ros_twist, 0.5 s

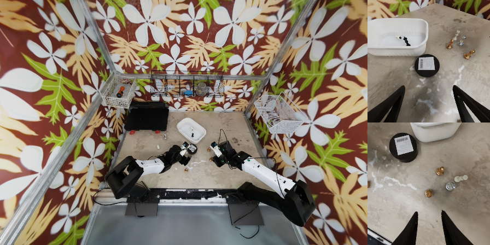R 218 -164 89, 38 24 -89, 54 -84 0, 45. L 266 43 74, 57 -57 -59, -71 -70 0, 92. Camera -116 66 895, 63 -1 -78, 0 -100 1

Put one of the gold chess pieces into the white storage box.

right_twist: {linear: {x: 0.030, y: 0.018, z: -0.053}, angular: {x: 0.00, y: -0.01, z: 0.00}}
right_gripper: {position: 0.046}
left_twist: {linear: {x: 0.033, y: -0.027, z: -0.046}, angular: {x: 0.00, y: 0.00, z: 0.00}}
left_gripper: {position: 0.092}
